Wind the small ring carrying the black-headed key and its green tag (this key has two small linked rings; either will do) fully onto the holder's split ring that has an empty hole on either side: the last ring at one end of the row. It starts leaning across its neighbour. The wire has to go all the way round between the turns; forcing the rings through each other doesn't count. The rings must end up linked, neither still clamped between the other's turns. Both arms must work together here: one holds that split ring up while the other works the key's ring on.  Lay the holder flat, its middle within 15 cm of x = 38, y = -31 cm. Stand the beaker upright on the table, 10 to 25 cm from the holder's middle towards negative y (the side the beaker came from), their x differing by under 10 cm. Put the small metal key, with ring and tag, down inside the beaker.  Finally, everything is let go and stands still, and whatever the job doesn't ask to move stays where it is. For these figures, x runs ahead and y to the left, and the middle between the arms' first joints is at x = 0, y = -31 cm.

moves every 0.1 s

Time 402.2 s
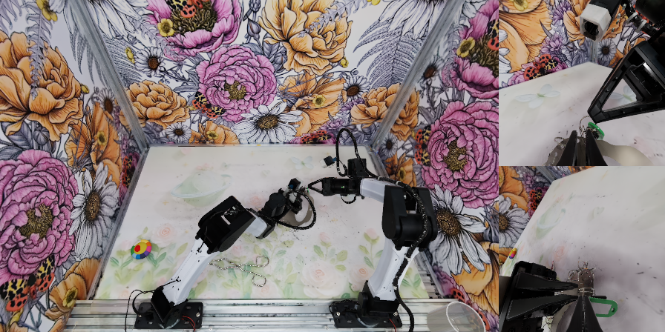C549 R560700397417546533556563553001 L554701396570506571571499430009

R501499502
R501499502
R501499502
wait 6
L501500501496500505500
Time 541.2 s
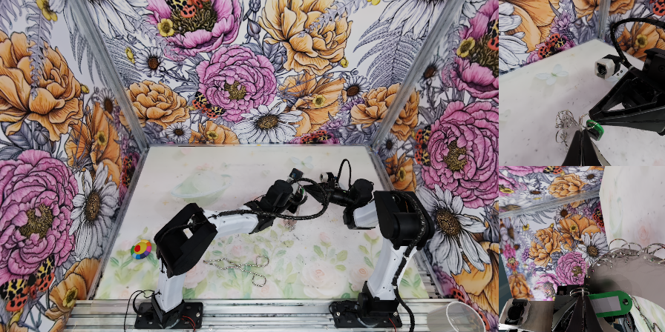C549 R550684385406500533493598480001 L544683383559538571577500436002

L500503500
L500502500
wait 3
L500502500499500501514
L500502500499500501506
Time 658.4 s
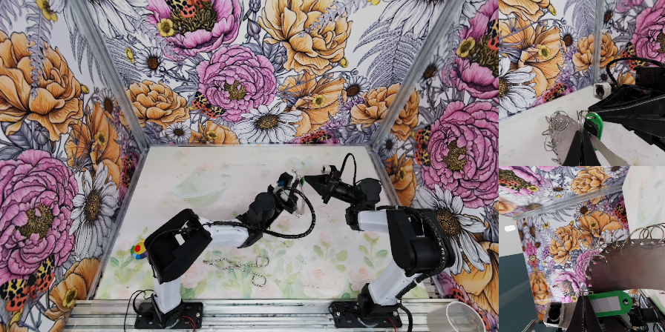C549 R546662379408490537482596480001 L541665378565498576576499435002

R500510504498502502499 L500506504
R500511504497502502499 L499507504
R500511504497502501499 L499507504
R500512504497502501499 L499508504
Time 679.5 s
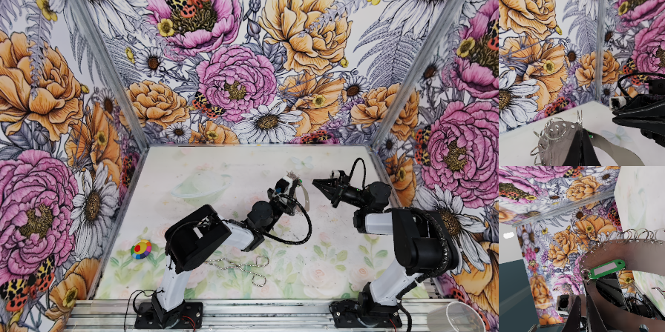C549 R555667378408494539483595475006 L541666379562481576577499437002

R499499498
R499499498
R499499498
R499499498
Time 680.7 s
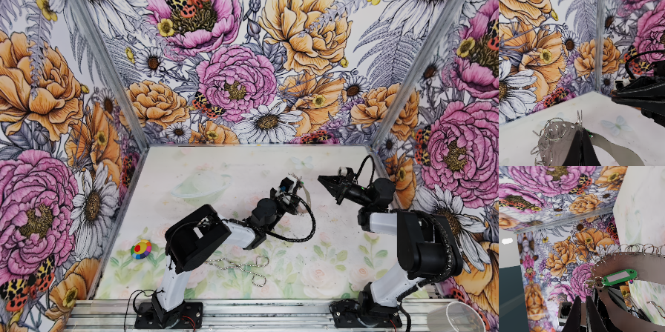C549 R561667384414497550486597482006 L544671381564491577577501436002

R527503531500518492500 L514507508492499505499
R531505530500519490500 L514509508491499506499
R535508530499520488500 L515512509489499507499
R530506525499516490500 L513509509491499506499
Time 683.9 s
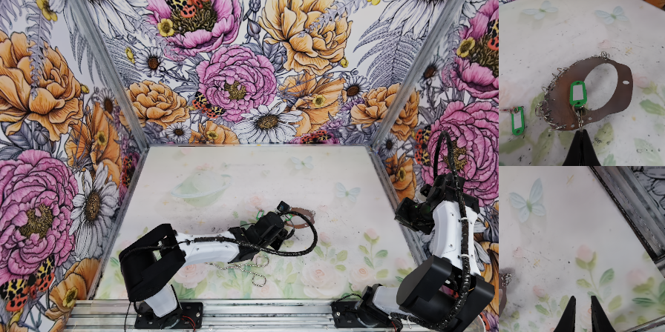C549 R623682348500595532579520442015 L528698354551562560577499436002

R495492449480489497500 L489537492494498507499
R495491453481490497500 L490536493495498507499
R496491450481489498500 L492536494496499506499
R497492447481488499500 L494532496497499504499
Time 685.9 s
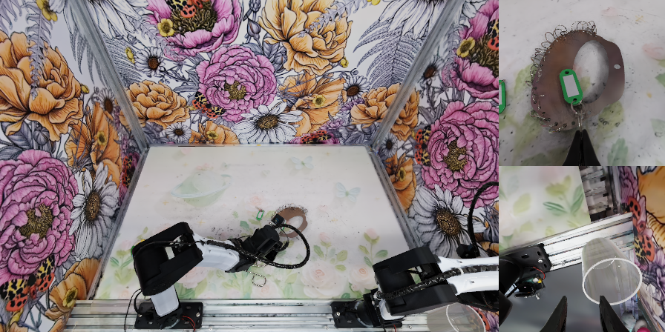C549 R638681291504600501596496473031 L525713349550565557576498435002

R492506485499493506500 L494518499498498505499
R492506488499494506500 L494518499498498505499
R491506490499495506500 L494518499498498505499
R491505491500496506500 L494517499498498505499
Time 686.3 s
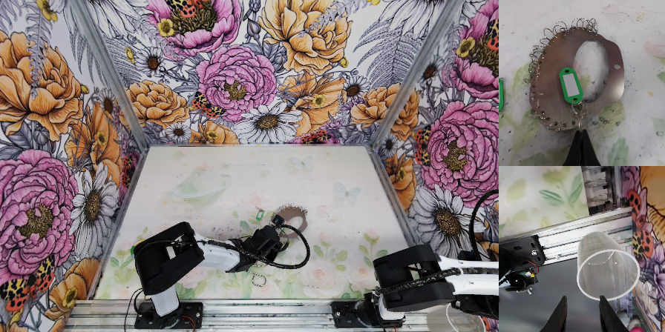C549 R639682287505600501597495478031 L525714349549566557576499435002

R491505491500497506500 L494514500499498504499
R491505491500497507500 L495508501500498503499
R490505494500498507500 L496505501
R490505497500498507500 L496505501
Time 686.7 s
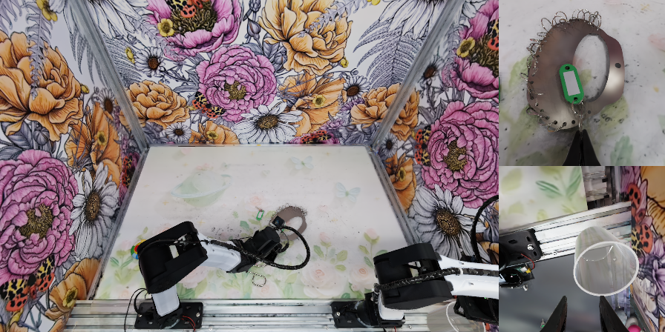C549 R639682284506600500598495480031 L524716349548567556576499436002

R490505500500499507500 L496505501
R490505501500499507500 L496505501
R489504500500500508500 L496505501
R489504501500500508500 L496504501
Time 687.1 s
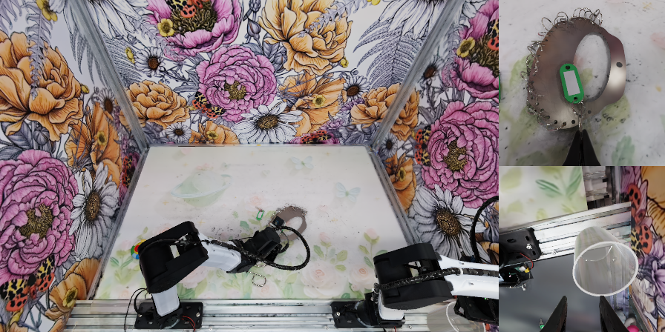C549 R639682284506600500598494481031 L524717349547567557577500436002

R489504501500500508500 L497503501
R489504500500500508500 L497502500
R489504500500500508500 L498502500
R489504501500501508500 L498502500
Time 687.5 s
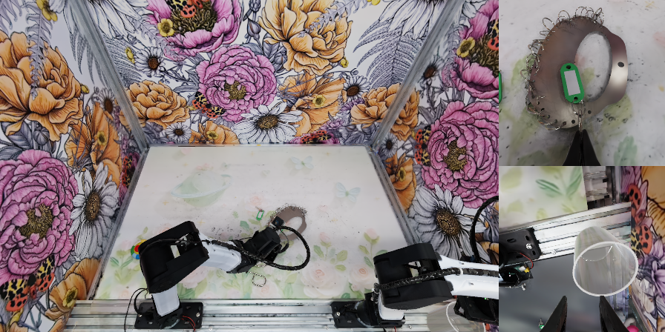C549 R639682284506600500598494482031 L524717349547567557577500437002

R489504501500501508500 L498502500
R489504500500501508500 L498502500
R489504500500501508500 L498502500
R489504500500501508500 L498502500
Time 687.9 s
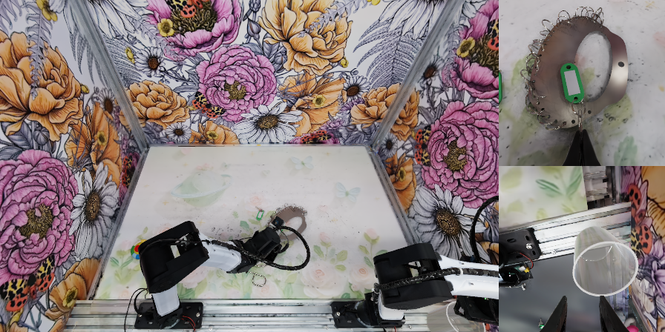C549 R639682284506600500598494482031 L524717349547567557577500437002

R489504501500501508500 L498502500
R489504501500501508500
R490503501500501507500
R490503501500501506500
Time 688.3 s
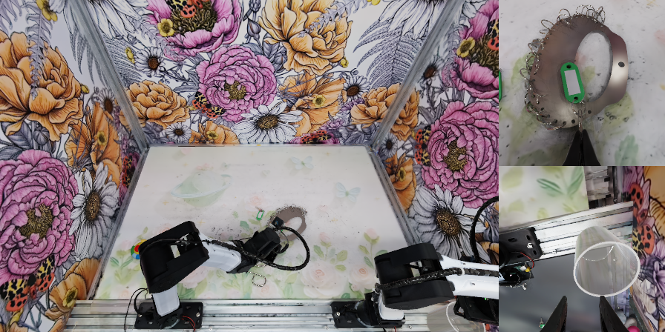C549 R639682284504600500598496482031 L523717349546568557577501437002

R490503501500501506500
R491502500500501505500
R492502500501501505500
R493502501501501505500
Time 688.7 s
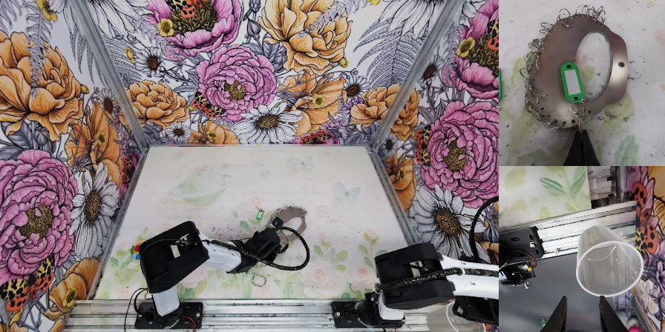C549 R638683284503600500598497482031 L523717349546568557577501437002

R493502501501501505500
R494502501501501504500
R494502501500501504500
R494502501500501504500
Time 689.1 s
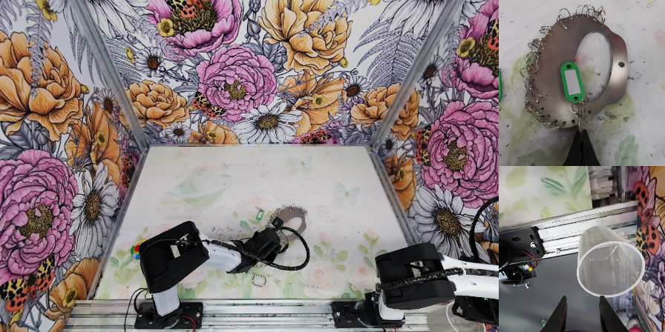C549 R638683284503600500598498482031 L523717349546568557577501437002

R494501501501501504500
R494501501501501504500
R494502501501500504500
R494502501501501504500
R494509501501501504500 L500501500
R495516501501501504500 L500503500
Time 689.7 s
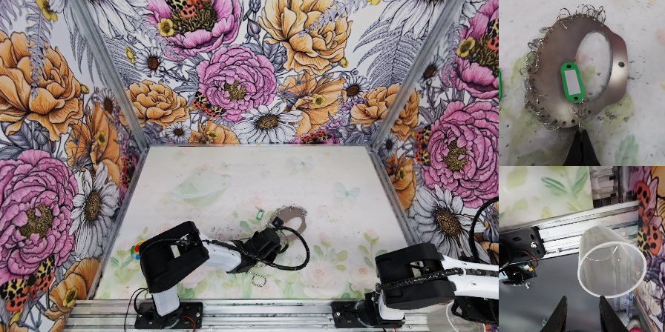C549 R637684284501600500598499482031 L523717349546568557577501437002

R496522501500501503500 L500504500500500500514
R500523501 L501503500500500499505
R502522501
R503520500 L502499500
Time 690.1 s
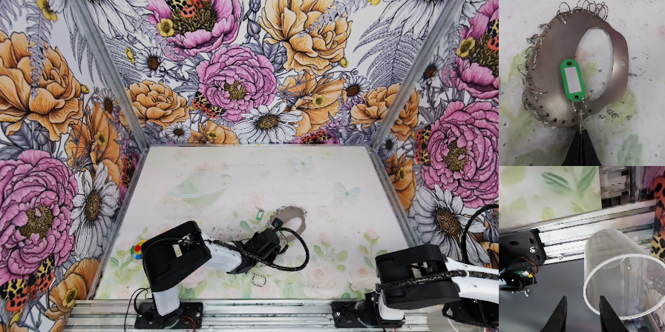C549 R636691284499600500598501482031 L523719349546568557577501437003

R503518500 L502498500500500499509
R503516500 L501499500500500499509
R502515501 L500498500500500499508
R501514501 L499497499
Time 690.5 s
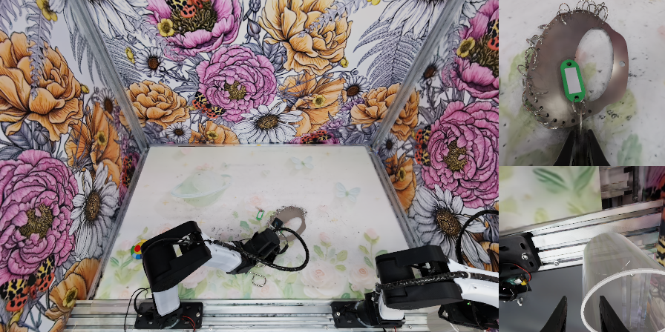C549 R637697284500600500598501482031 L523719349546568557577501437013

R501514501 L499494497
R501514500 L498490496
R500510500 L497485495
R500507501 L496481494500500499500
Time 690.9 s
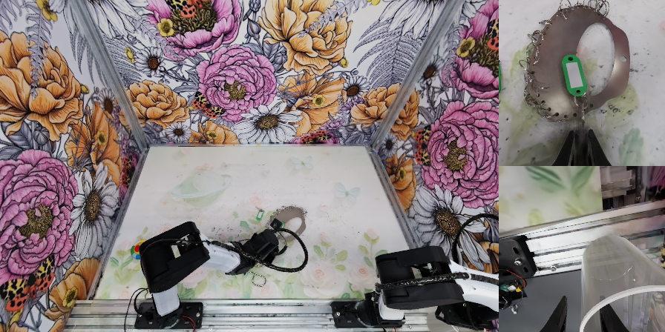C549 R637700284501600500598499482031 L522718348546569557577501436014

R499503501 L497475494497500501500
R498503501 L496474494495500504500
R497503501 L497476495494499504500
R497503501 L499476495493500504500
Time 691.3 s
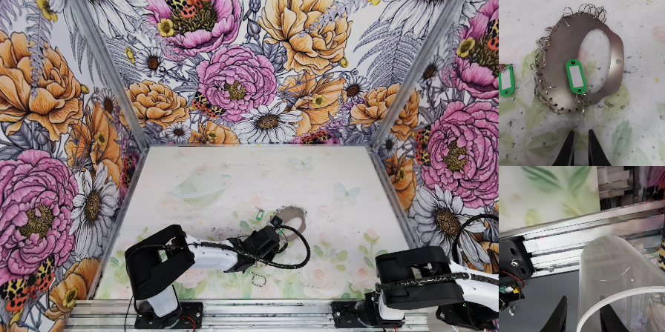C549 R638700284501600500598499482031 L521713347543572555577502437014

R497502501 L498480494493500504500
R497502501 L498483494493500503500
R496502501 L499483494494501502500
R496502501 L500482494494501501500
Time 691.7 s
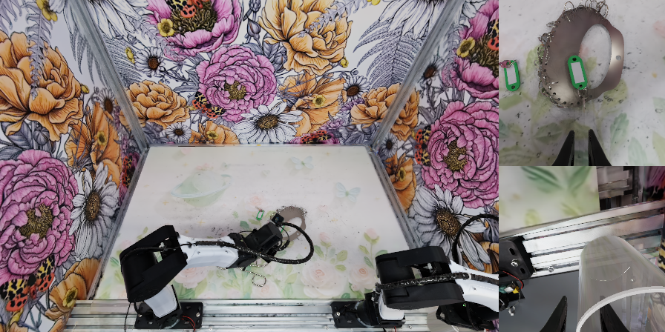C549 R638700284502600500598498482031 L519710345538577551577503437014

R496502501 L501480494494501501500
R496502501 L502479495495501500500
R496502501 L503481497496500499500
R496502501 L502485497497500498500
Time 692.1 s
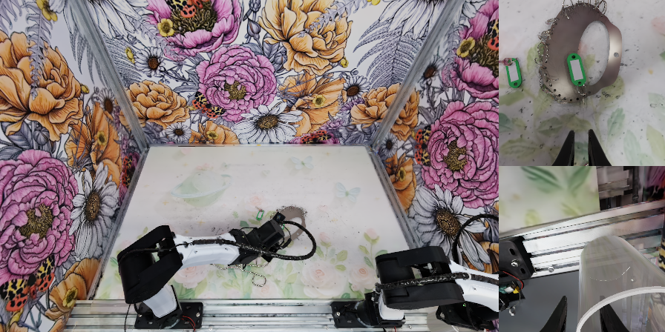C549 R637700284501600500598499481031 L519708345536580548577504437014

R497502500 L503486498498500497500
R497501500 L504486499499501497500
R497501500 L505485499499501496500
R498500501 L505485499499501496500
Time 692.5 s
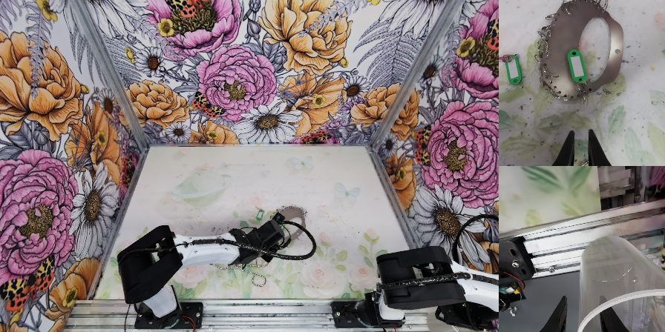C549 R637701284500600500598500481031 L519709344535581547577504437014

R498500501 L505485500500501496500
R498500500 L505485500500500496500
R498500500 L505485500500500496500
R498500500 L505484500500500496500
R498500501 L505484500500500496500
R498500500 L505484500500500496500
R498500500 L506484500500501496500
R498500500 L506484501500501496500
R498500501 L506486501500501496500
R498500501 L505489500500501496500
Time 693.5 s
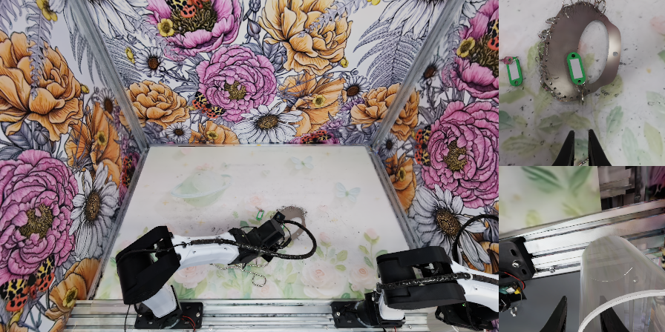C549 R637701284500600500598500481031 L519707344536580547577503437014

R498500500 L504490500500500497500
L504490500500500497500
L504490500500500497500
L504490500500500497500
L504490500500501497500
L504491500
L503493500
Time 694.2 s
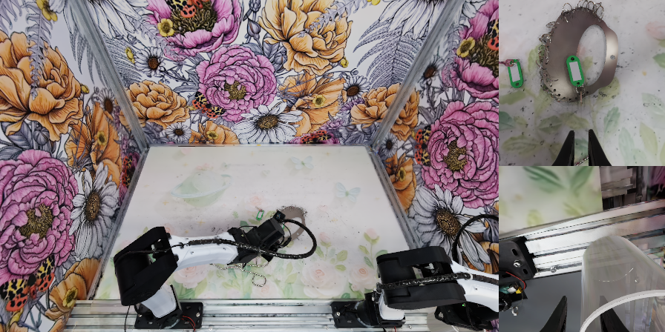C549 R637701284500600500598500481031 L519706344537580548577502437014

L502496500
L502497500
L502497500
R500500500501500500495 L502497501
R500500500501500500495 L502497501
R500500501501499500490 L502497500
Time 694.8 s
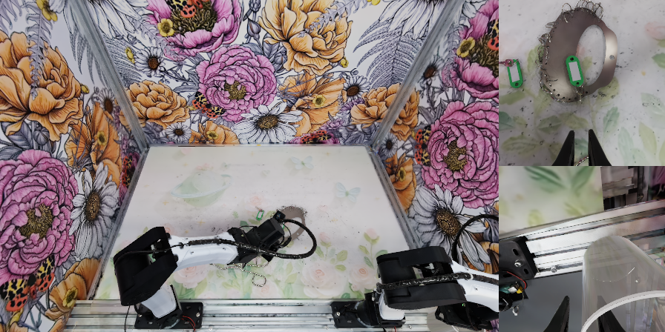C549 R637701284499600500598501481025 L519706344538580547577501436014

R500500501500499500490 L502497500
R500500501500499500490 L501497501
R501500501501500500491 L501497501
R501500500501500500492 L502497501
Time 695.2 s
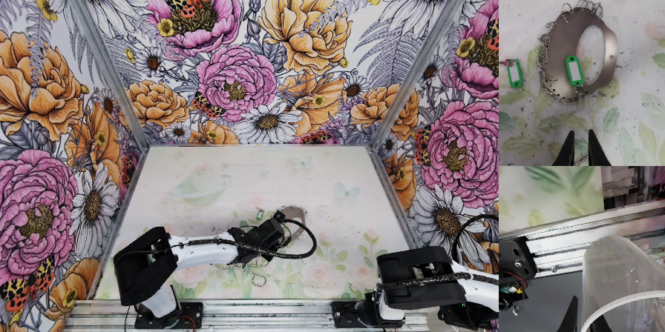C549 R637701284499600500598501481010 L520706344538580547577501436014

R501500500501500500494 L502497501
R501499501500500500495 L501497501
R501499501500500499495 L501497501
R502499500500500499495 L501497501
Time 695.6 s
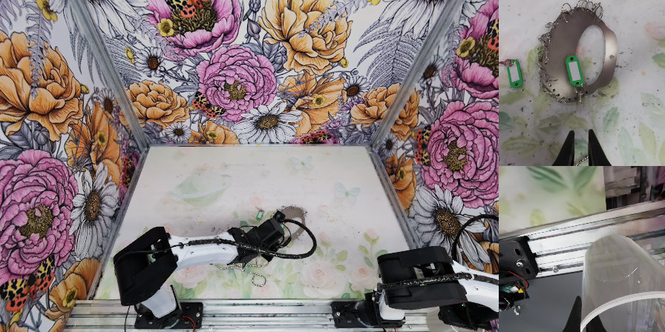C549 R636701284498600500598502481005 L520706344538580547577501436014

R502499500500500499495 L502497501
R502499500500500499505 L501497501
R502499500 L501497501
R502499500 L501497501
R502499500 L501497501
R502499500 L501497501
R502499500 L501497501
R502499500 L500498501
R502499500
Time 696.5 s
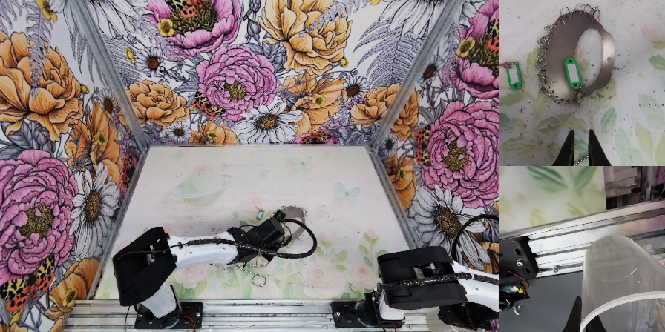C549 R636701284498600500598502481005 L520705344539579547577500436014

R502499500
R502499500
R502499500
R502499500
R502499500
R502499500
R502499500
R502499500
R502499500
R502499500
R502499500
R502499500
R502499500
hold
R502499500
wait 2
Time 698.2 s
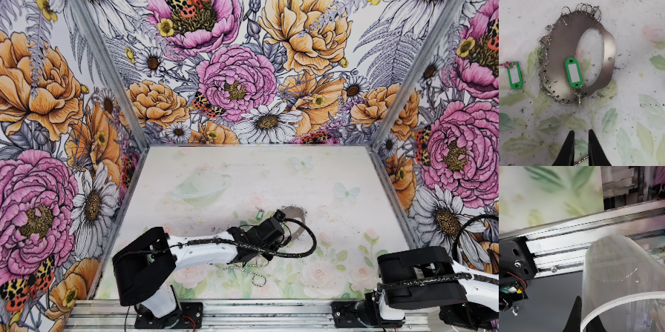C549 R637701284499600500598501481005 L520705344539579547577501436014

hold
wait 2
R499490500 L493488500
R498480501 L486475500
R494473507 L479465500
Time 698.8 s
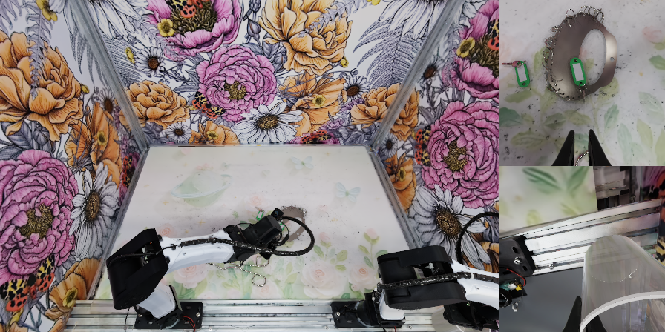C549 R638697284501600500598499480005 L517700344539579548577500437014

R487472513 L477462500500499500500
R479475523501500503500 L471470500499498502500
R475477529501501503500 L466479499497497504500
R473484535500502504500 L461489500497496504500
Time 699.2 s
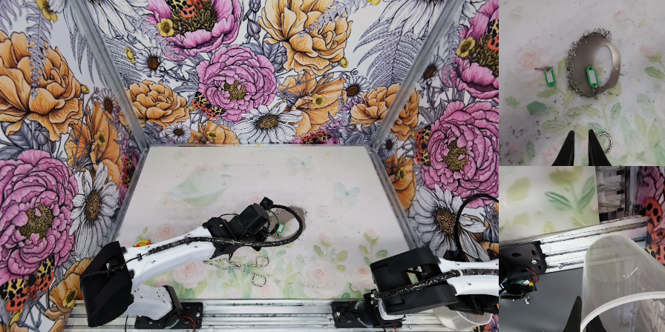C549 R636689292502600500599498484005 L509688346539577550580499440014

R473489537500503504500 L460493501497495504500
R478494530500505504500 L468497501497496503500
R480495529500507502500 L466503501497495504500
R481496532500507501500 L464508501496495504500
